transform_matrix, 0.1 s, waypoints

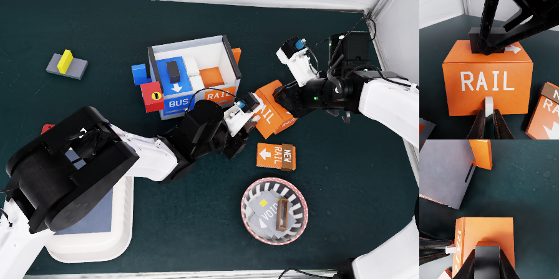R 411 -238 82, 46 38 -80, 52 -85 -10, 22. L 370 -170 33, 48 -81 -35, -86 -50 -1, 8. Camera 1 2 714, 43 -10 -90, -5 -99 9
right matrix: 0.719 0.519 0.462 0.411 0.371 -0.849 0.376 -0.238 0.587 -0.099 -0.803 0.082; gripper: 0.022
left matrix: 0.165 -0.864 0.475 0.370 -0.308 -0.503 -0.807 -0.170 0.937 -0.013 -0.350 0.033; gripper: 0.008

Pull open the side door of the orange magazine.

right matrix: 0.713 0.486 0.505 0.427 0.396 -0.874 0.281 -0.270 0.578 0.000 -0.816 0.075; gripper: 0.000
left matrix: 0.194 -0.869 0.456 0.362 -0.341 -0.495 -0.799 -0.161 0.920 -0.001 -0.392 0.027; gripper: 0.004
